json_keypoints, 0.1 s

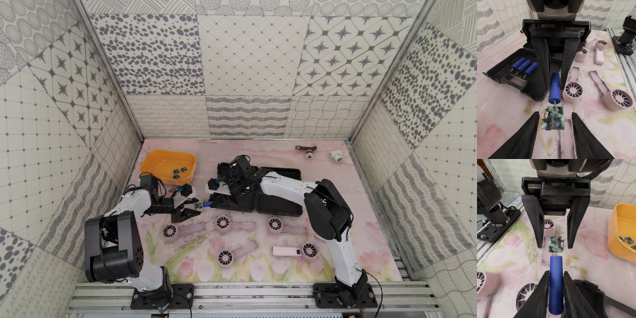R 292 151 121, -23 83 -51, 96 26 -1, 18. L 273 214 121, 21 -84 -50, -96 -26 4, 50. Camera -120 62 886, 64 -1 -77, -1 -100 1
{"right": {"points": [319.9, 51.7, 182.7, 274.0, 145.9, 121.2, 311.0, 156.0, 121.0]}, "left": {"points": [247.9, 315.4, 180.8, 239.2, 205.2, 122.4, 307.1, 223.7, 119.9]}}

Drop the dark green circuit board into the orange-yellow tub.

{"right": {"points": [319.9, 51.8, 182.9, 280.6, 147.7, 121.1, 304.4, 154.2, 121.0]}, "left": {"points": [249.3, 312.4, 186.2, 260.8, 208.0, 126.1, 291.3, 216.2, 125.9]}}
